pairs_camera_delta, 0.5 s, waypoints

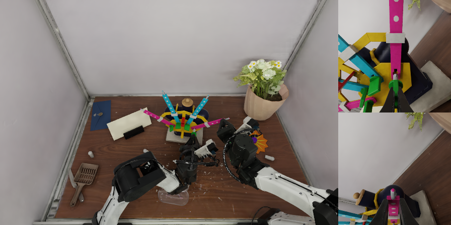R 232 43 818, -7 -66 75, 60 57 56, 17. L 111 112 876, 17 -77 61, 60 57 56, 6. Camera 885, -2 -65 -76

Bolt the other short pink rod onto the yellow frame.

R: position x=+2 y=-1 z=-1 rotation rx=+0.0 ry=+0.1 rz=-0.7 grip=-17 | L: position x=+4 y=-10 z=+8 rotation rx=-0.2 ry=-0.1 rz=+0.6 grip=-6
